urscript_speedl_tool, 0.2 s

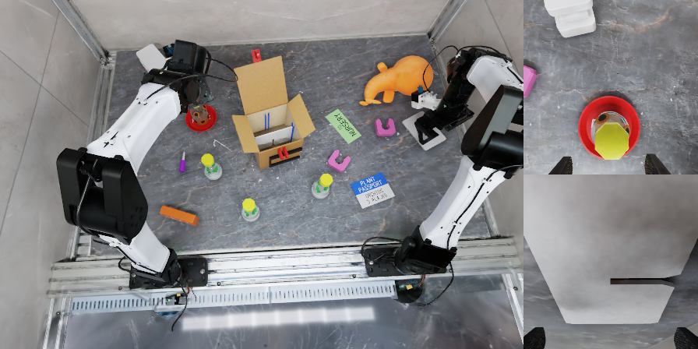R 505 770 401, 12 96 -24, 88 1 47, 94. L -202 653 461, -19 83 52, 92 -3 39, 49. Camera 804, -1 94 34, 100 2 0

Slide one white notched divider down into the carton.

speedl(in_tool([0.010, 0.002, 0.050, 0.00, -0.01, -0.01]), a=5) # right
rq_move(0) # right
speedl(in_tool([0.000, 0.000, 0.000, 0.00, 0.00, 0.00]), a=5) # left
rq_move(120) # left
